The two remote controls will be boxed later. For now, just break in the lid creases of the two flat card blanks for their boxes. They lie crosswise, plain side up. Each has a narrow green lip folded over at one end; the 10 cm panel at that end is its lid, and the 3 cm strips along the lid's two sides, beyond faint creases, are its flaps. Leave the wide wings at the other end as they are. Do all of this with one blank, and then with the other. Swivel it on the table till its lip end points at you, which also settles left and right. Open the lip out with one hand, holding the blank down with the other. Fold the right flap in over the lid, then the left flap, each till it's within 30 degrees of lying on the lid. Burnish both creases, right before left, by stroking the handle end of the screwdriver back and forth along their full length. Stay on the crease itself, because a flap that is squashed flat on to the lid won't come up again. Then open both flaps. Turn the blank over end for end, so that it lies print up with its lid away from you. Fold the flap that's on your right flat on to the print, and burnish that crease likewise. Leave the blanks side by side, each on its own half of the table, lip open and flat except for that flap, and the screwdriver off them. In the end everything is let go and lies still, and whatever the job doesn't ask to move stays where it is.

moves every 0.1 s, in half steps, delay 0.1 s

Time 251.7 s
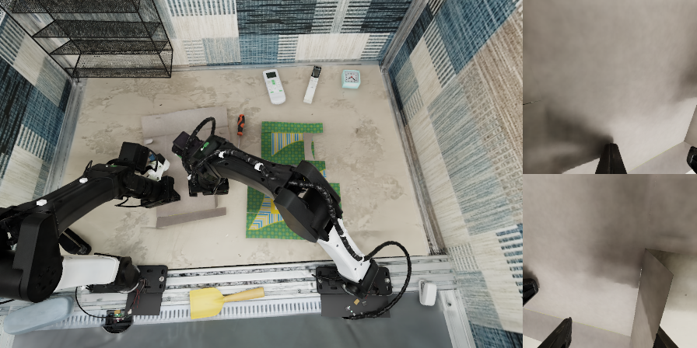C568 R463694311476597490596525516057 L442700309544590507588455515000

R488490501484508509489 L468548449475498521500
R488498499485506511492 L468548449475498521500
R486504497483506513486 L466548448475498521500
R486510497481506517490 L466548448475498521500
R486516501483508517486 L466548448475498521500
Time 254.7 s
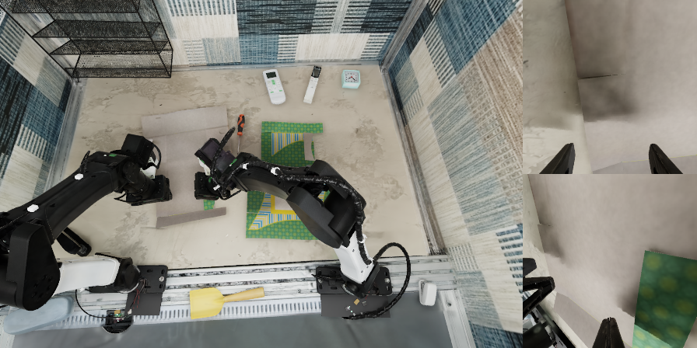C568 R456696309438577488577563511000 L430695307509600501599491514058

R489486512502500510500 L494508500498496504500
R489486512502500508500 L494508500498496504500
R489486514502500508500 L494508500498496504500
R491488512502500508500 L494506500498496504500
R491490512502500506500 L496504500
R494492508
R494494504
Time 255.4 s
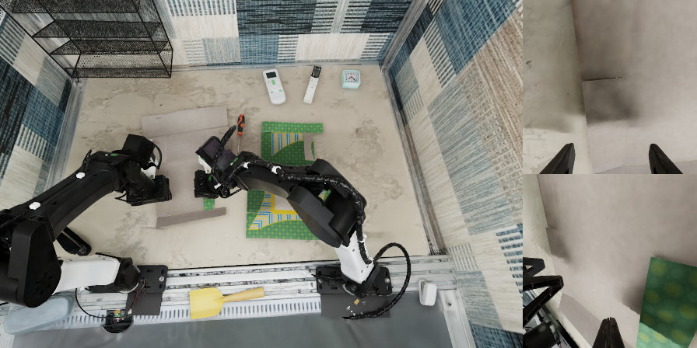C568 R456695310436576488575565511000 L429696307508600501598492516058

R496496502
R496496502
hold
hold
hold
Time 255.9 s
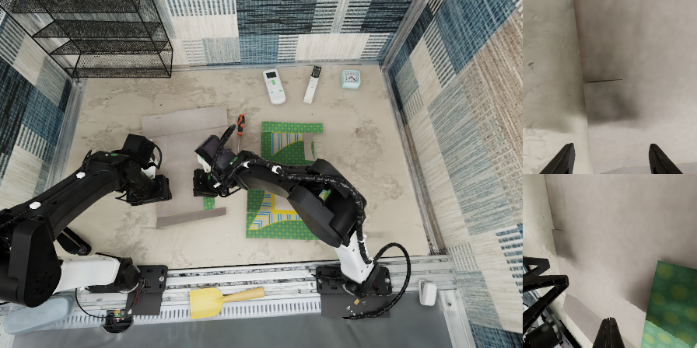C568 R455694311435575489574566511000 L429696308508600501598492516058

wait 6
R508522504 L502510500502500498500
R514538511 L506520500
R510544504 L504528498
R506542498 L504530496500498496500
R511548486498500496500 L506526494500498494500
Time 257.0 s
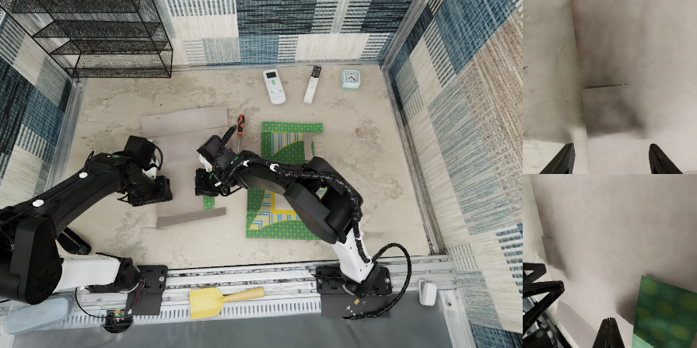C568 R456698313435576489575565510000 L429699307508600501598492517058

R517554483496500492500 L510522494500500492500
R545578470491502476500 L522514497501502488500
R576608455484504459500 L534514498501504482500
R588620450480504451500 L546504510505504474500
R599630440476504447500 L557496525509504468500
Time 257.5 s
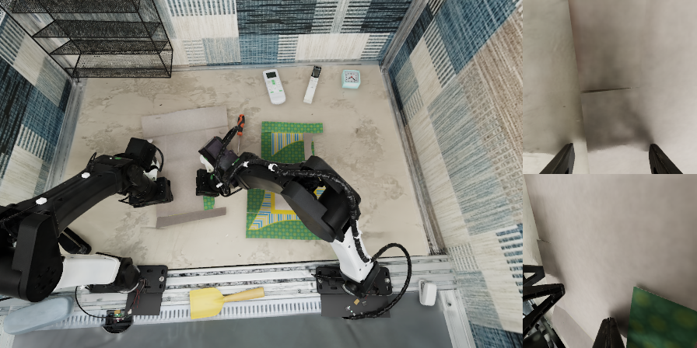C568 R455699313434574489573567511000 L429700307508600501598492517058

R589618446478504451500 L559494525509504468500
R576606453482504457500 L561492525509506468500
R576606453482504457500 L547492520509504474500
R576606453482504457500 L533492516507502480500
R578608453482504455500 L527492515505502482500
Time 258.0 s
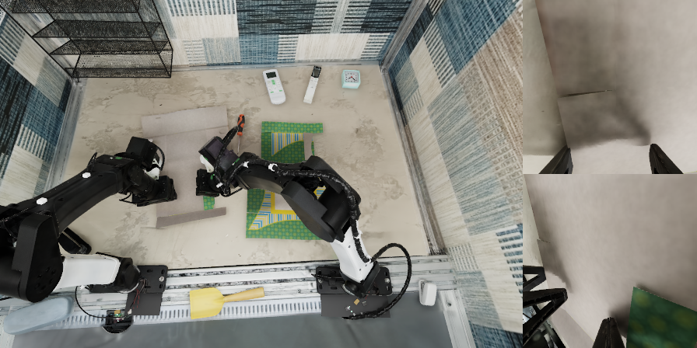C568 R455699313434574489573567511000 L432699308513599503598487516059

R578608453482504455500 L527490513505502482500
R576606453482504457500 L526486511505502484500
R576608453482504457500 L526482509505502484500
R578608453482504455500 L526474507503502484500
R578608453482504455500 L526468507503502484500
R576606453482504457500 L520464505503500486500
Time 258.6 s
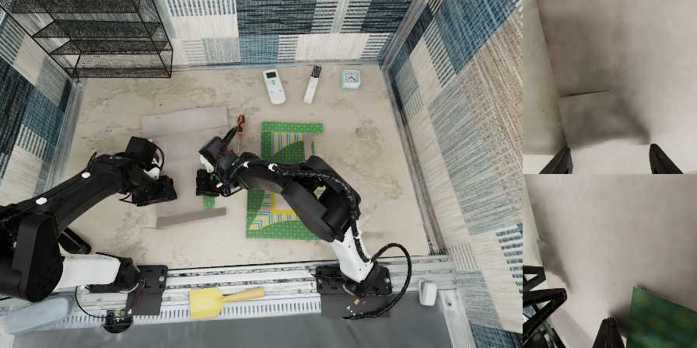C568 R455699313434574489573567511000 L432699308514599502598486516059

R578608453482504457500 L512462505503498488500
R578608453482504455500 L492470502502498502500
R578608451482504455500 L472478499501498514500
R578606453482504457500 L458496488497498524500
R578606453482504457500 L451510480495500530500
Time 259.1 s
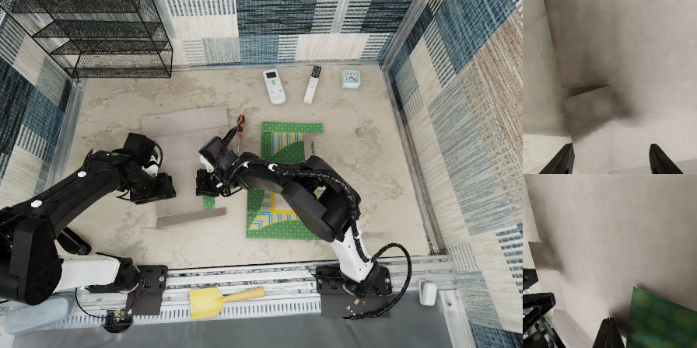C568 R455699313434574489573567511000 L430696309509600502598491517059

R576608453482504457500 L470518489497500516500
R578608453482504455500 L490526494500500502500
R578608451482504455500 L510528494501500488500
R578606453482504457500 L522524497503502480500
R578608453482504457500 L530512501503502474500
